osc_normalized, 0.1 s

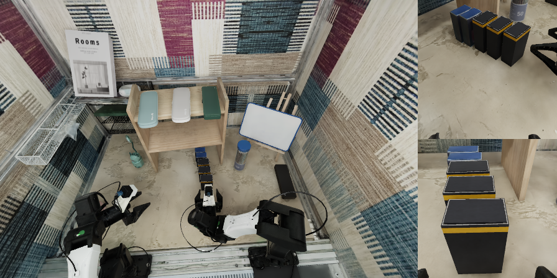R 256 -46 105, 96 -2 -27, -2 -100 0, 75. L 196 218 210, 60 -67 -43, -75 -66 -1, 60. Camera -83 -31 900, 64 -4 -77, -6 -100 0

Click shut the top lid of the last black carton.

[-0.005, 0.002, 0.015, 0.005, -0.001, 0.000, -0.61, 0.000, 0.000, 0.000, 0.000, 0.000, 0.000, -0.30]
